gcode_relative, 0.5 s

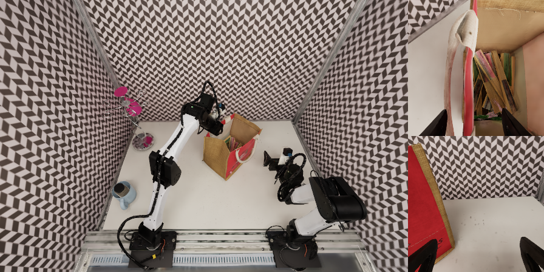R 375 -291 136, 99 7 -8, 6 -100 -5, 95. L 466 12 225, 34 -46 -82, -69 -72 12, 60. Camera -114 70 872, 64 1 -77, 0 -100 -1

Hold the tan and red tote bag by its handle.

T2 G91 G1 X3.6 Y-4.0 Z-16.5 A0.7 B0.6 C0.1 S59.8
